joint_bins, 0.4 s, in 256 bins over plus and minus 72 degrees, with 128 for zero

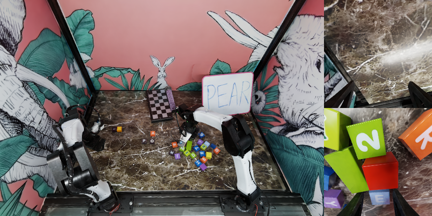R joints 32 125 95 -61 1 -115, 345 -87 18, -2 -2 -100, 54 84 -2, 49. L joints 29 88 64 -62 3 47, 248 424 100, 8 -3 -100, -34 -94 0, 92. Camera -123 87 863, 64 -2 -77, -1 -100 2

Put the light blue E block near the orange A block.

128 127 129 127 128 128 57 128 128 128 128 128 128 255
